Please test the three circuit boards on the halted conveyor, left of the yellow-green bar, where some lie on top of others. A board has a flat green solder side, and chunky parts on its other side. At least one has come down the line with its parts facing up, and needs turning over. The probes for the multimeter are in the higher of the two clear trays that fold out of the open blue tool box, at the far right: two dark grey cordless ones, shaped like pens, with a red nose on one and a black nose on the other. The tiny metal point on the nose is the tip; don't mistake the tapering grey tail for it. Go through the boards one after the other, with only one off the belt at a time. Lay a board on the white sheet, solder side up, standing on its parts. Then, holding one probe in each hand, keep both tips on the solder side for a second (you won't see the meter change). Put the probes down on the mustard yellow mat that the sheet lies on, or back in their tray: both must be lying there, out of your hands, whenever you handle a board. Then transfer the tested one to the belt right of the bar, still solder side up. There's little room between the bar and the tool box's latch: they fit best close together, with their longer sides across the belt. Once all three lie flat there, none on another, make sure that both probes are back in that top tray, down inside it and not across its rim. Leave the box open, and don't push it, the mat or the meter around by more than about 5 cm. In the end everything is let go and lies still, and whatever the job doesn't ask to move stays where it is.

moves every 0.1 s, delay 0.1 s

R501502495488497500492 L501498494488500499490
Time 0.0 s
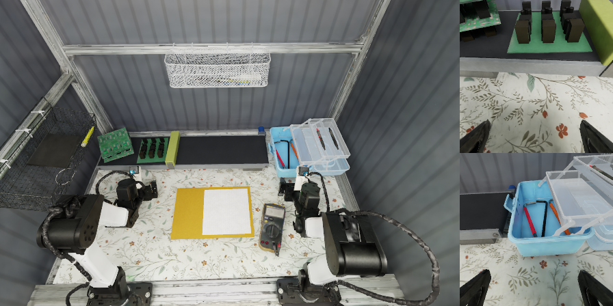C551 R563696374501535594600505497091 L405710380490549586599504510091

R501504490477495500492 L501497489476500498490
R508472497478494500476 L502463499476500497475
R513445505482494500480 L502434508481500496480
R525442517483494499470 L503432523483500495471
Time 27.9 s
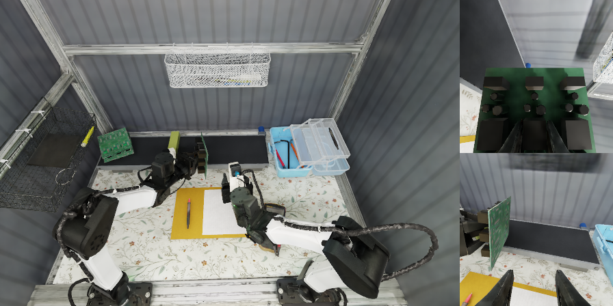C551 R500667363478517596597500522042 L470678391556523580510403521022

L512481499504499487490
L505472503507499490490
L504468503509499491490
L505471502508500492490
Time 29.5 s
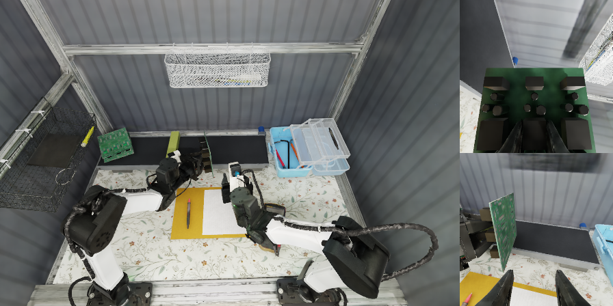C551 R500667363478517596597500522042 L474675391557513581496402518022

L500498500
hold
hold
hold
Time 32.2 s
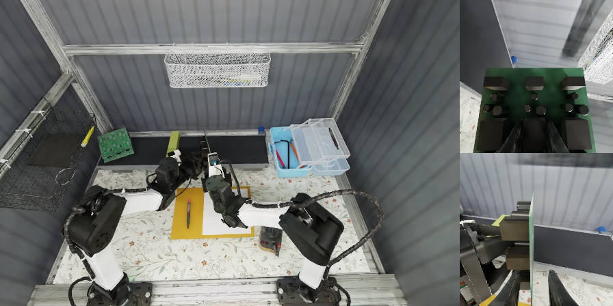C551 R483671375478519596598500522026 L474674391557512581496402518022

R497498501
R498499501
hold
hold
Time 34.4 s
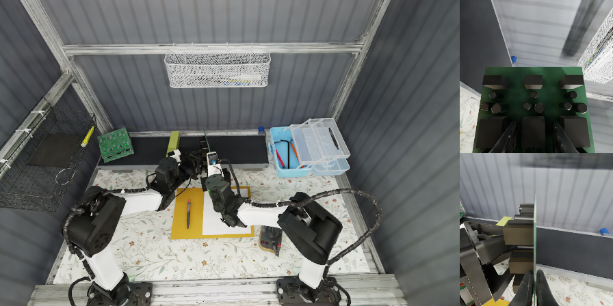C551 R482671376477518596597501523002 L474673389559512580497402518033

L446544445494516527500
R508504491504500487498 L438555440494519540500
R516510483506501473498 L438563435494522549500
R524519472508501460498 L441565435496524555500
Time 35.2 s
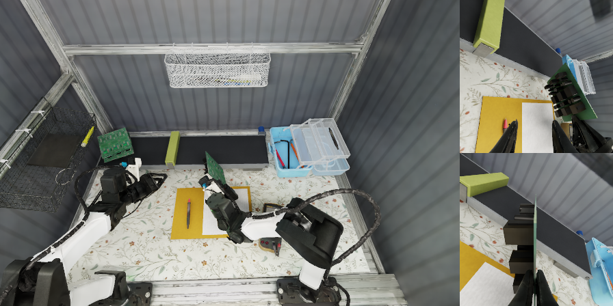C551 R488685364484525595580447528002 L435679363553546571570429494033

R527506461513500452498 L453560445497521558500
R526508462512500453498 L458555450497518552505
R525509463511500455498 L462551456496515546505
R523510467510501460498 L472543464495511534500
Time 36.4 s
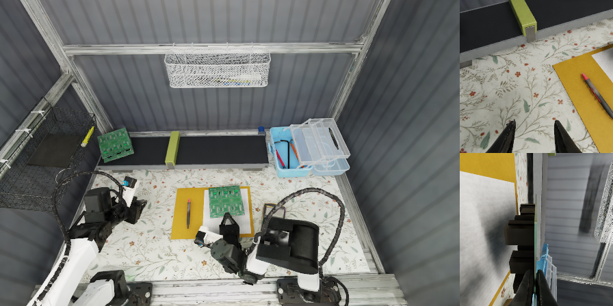C551 R496701339490519598501402519002 L416689347523566572594503467037

R511514498501503499498 L499516491493499500500
R511509497501503499498 L499508495496499500500
R511509497500503499498 L500503498
R511507497500503498498
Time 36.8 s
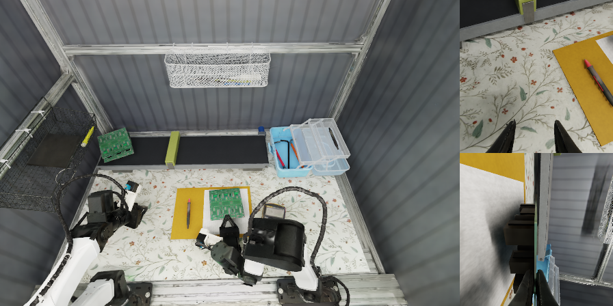C551 R496705339490519598499402519002 L416695344522571566595501468037

R511505497500503499498
R511504497501503499540
R511504497501503499540
R511505497500503498540
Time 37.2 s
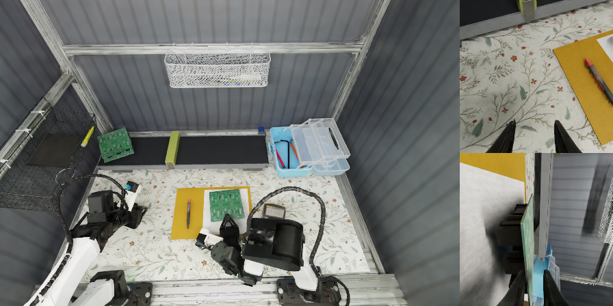C551 R496706339490519598500402519028 L416695344522572566595501468037

R511505497500503497526
R510505497500502497518
R508504498500502497506
R505504499
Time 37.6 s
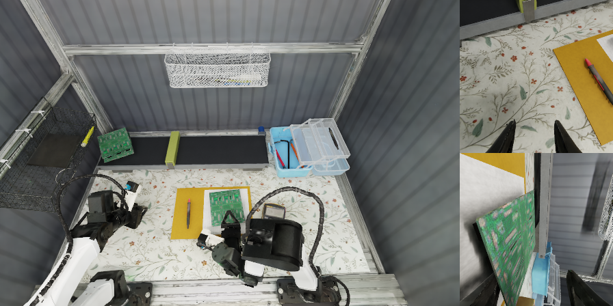C551 R498706339492518598500402518066 L416695344522572566595501468037

R501503499
R500503499
R499502499
R500502500
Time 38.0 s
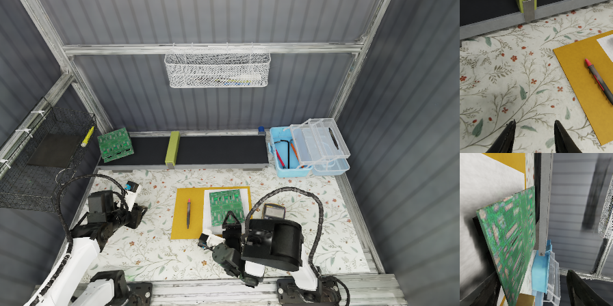C551 R498706338493518598500402518066 L416695344522572566595501468037

R500502500
hold
hold
R516508482499502488500
R532515464499506477500
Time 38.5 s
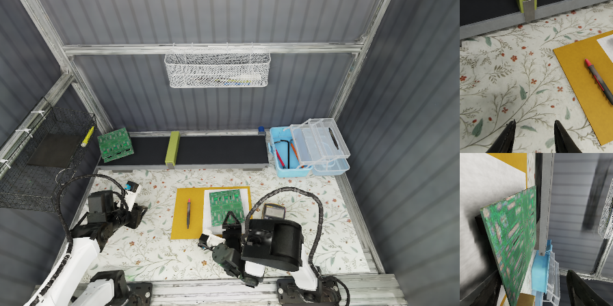C551 R499707338494519598498402518066 L416695344522572566595500468037

R527488457499503482500
R517454461500501493500
R514444490492501513500
R512439513486503531500
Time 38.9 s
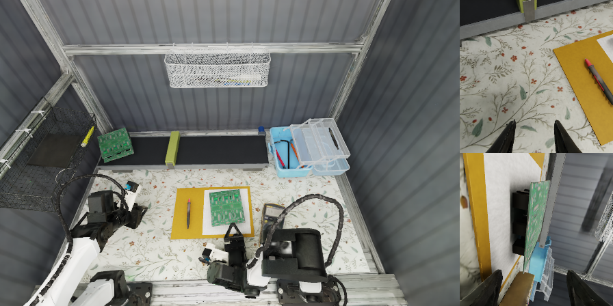C551 R502705327494523597488403522066 L416695344522572566595500468037

R526452536480507538500
R536478549477508534500
R541494551474508531493
R537493549474507534493
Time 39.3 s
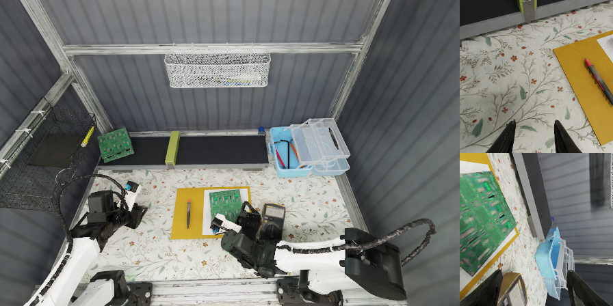C551 R513686340496534594531411533065 L416695344522572566595500468037

R534484549476507538488 L501499506504484500500
R529472552479507542492 L502498512507468501500
R530466554482508543489 L528500510508463499500
R532465554484508542492 L542505506508460495500
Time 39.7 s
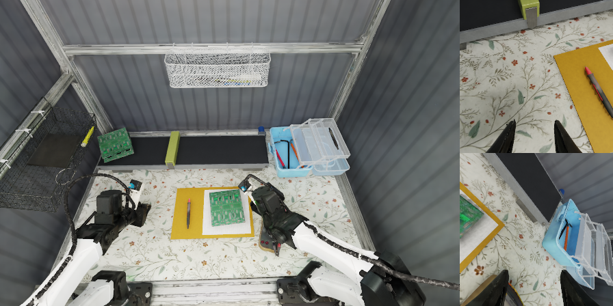C551 R533683358500553585567437540051 L421693345515569570597502477037

R537470553486508538489 L557511501506465494500
R541473551488508535492 L560514500504467494500
R548476548491508530489 L557510507505473493500
R554476546494508526492 L552511511506479492500
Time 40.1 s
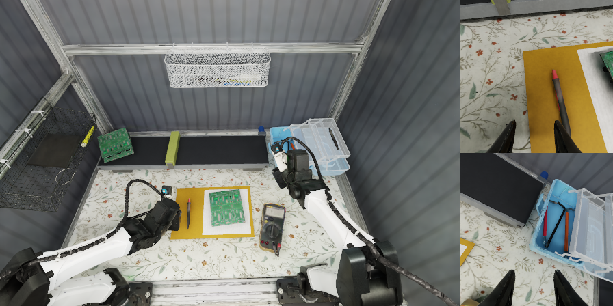C551 R552676377496564576590470530037 L447701343504572569600502493037

R559479542496508521489 L522519513503486497500
R563482539498508517493 L500528511500492502500
R565485535499507513493 L488520507500495504500
R566488533499507511500 L487511504500497504500
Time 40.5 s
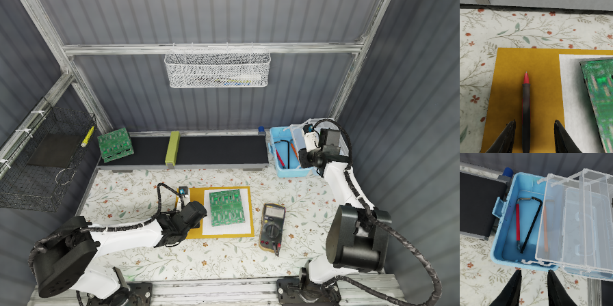C551 R577675391496570572598489515024 L459707346499571570600497504037

R560488529500505509500 L488507499500498504500
R553488525501504507500 L488507497500498505500
R542489520502503505500 L487508497499498506500
R536489518503502503500 L487509496499498506500
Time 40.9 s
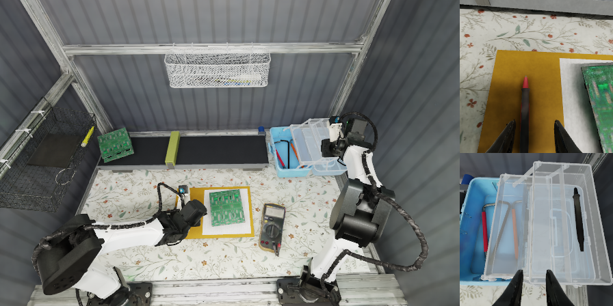C551 R599676400499573569600498503021 L459707348500571571600495505037

R521488512504500501500 L487508496499499506500
R509486508504498500500 L489507497499499505500
R501484504505497500500 L492504499499499503500
R500482505505497500500 L496502500
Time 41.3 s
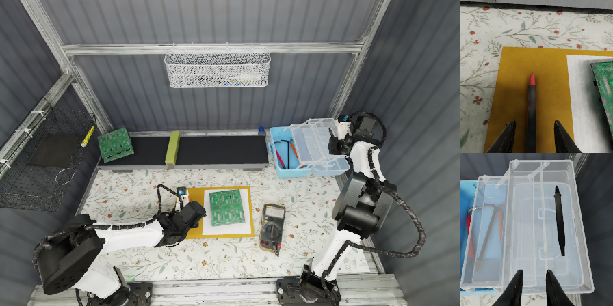C551 R606678403501574567600500499021 L457709347497571571600498506037

R500482506506497500500 L498501499
R500481506506497500500 L499501499
R501483505505497499500
R502487503504498499500
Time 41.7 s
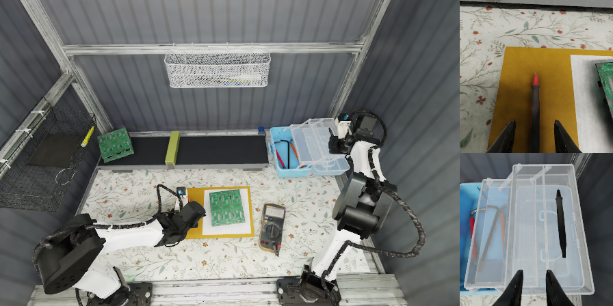C551 R605676403499573569600501501021 L456709347495571570600500507037

R502492501
R501496500
R500497500
R500497500
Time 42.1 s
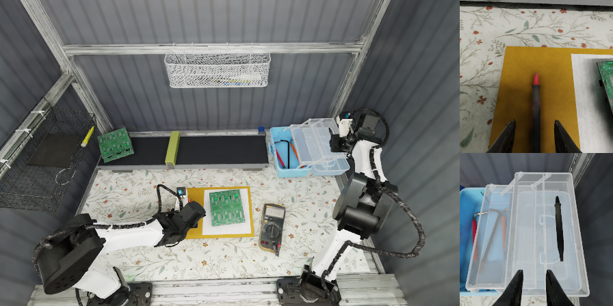C551 R606674404498571570600501502021 L456709347495571570600500507037

R500497500
R500497500
R500497500
R500497500
R500497500
R500498500
R500498500
R500498500
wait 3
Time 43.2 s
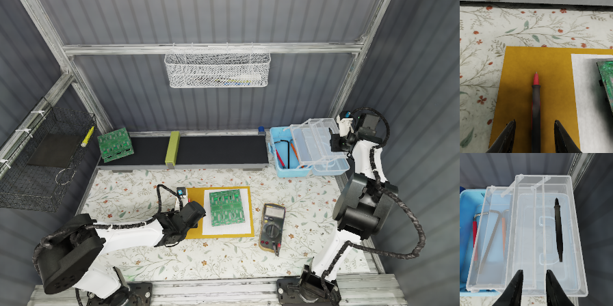C551 R606673404499570571600500502021 L456709347495571570600500507037

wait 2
R506502511 L504504502501501498500
R512502522 L507507505503501496500
R518505533 L506513504502502497500
R520518536496499502500 L504518502501502498500
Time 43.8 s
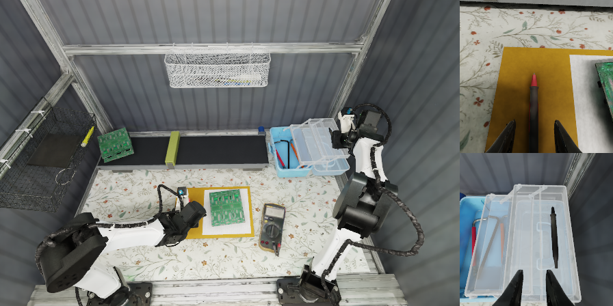C551 R608669408500568574600498502021 L457710348496571571600499506037

R518530532493499503500 L501519500
R517534528492499504500 L500517499500502499500
R513532521493499503500 L499513498499501499500
R511529516494499503500 L498510497499500499500
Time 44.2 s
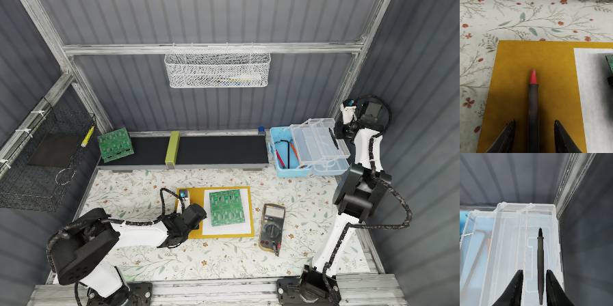C551 R615672421500567574600497502021 L456716348496571571600500506037

R506525507495499503500 L498507497
R503522502495499503500 L498505497
R501520499495500503500 L499505497
R500519499496499503500 L499505497
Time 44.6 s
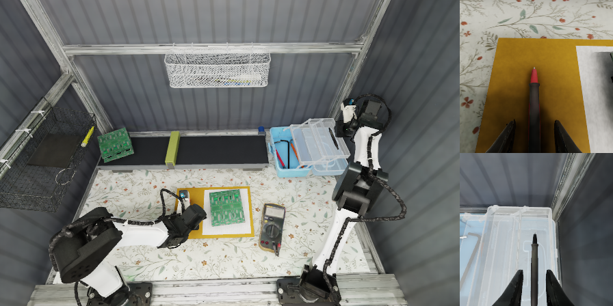C551 R617674424500568573600497502021 L456716348496571570600501506037

R500518499496499503500 L499505497
R500518500496499503500 L499505497
R501517499496500502500 L499504498
R501513499497500502500 L500502499
